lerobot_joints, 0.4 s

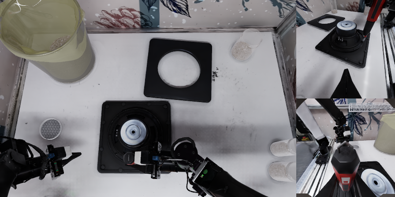R joints 51 86 31 40 -35 -7, 173 64 178, 4 98 -19, 100 -5 -2, 32. L joints 32 79 33 -61 59 109, 190 253 98, 32 -80 -51, -93 -38 1, 0. Camera 147 2 848, 31 1 -95, 0 -100 -1
{"right_j1.pos": 51.0, "right_j2.pos": 86.1, "right_j3.pos": 31.0, "right_j4.pos": 40.5, "right_j5.pos": -35.2, "right_j6.pos": -7.4, "right_grip.pos": 34, "left_j1.pos": 32.1, "left_j2.pos": 78.6, "left_j3.pos": 32.6, "left_j4.pos": -61.0, "left_j5.pos": 58.9, "left_j6.pos": 109.1, "left_grip.pos": 0}

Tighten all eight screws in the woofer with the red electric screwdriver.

{"right_j1.pos": 50.8, "right_j2.pos": 87.1, "right_j3.pos": 32.0, "right_j4.pos": 40.0, "right_j5.pos": -35.9, "right_j6.pos": -7.6, "right_grip.pos": 0, "left_j1.pos": 32.1, "left_j2.pos": 78.6, "left_j3.pos": 32.6, "left_j4.pos": -61.0, "left_j5.pos": 58.9, "left_j6.pos": 109.1, "left_grip.pos": 0}
